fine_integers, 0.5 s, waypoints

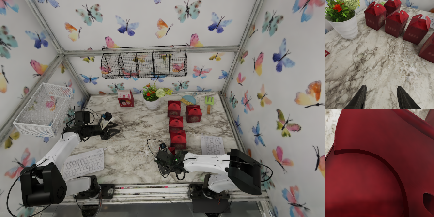R 134 -98 51, 37 15 -92, 46 -88 5, 84. L 289 204 182, 42 -73 -53, -86 -51 1, 47. Camera -147 -82 893, 63 2 -78, 0 -100 -3
13417,-9824,5077,-29355,-7391,-6184,8393,28867,20387,18157,20815,-11793,11379,4698

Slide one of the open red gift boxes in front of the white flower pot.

17416,-2823,5077,-29121,-6473,-7012,8370,28886,20436,18168,20878,-11848,11350,4592
